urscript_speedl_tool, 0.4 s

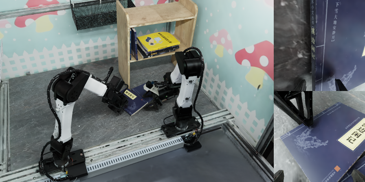R 61 985 1038, -88 48 -5, -5 3 100, 91. L -58 995 999, 38 84 37, 61 -54 59, 36. Camera 1018, 1 66 75, 100 -1 0

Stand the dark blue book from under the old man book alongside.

speedl(in_tool([0.007, -0.002, -0.002, 0.01, 0.03, 0.00]), a=5) # right
rq_move(0) # right
speedl(in_tool([-0.002, 0.031, -0.020, -0.09, 0.00, 0.01]), a=5) # left
rq_move(153) # left
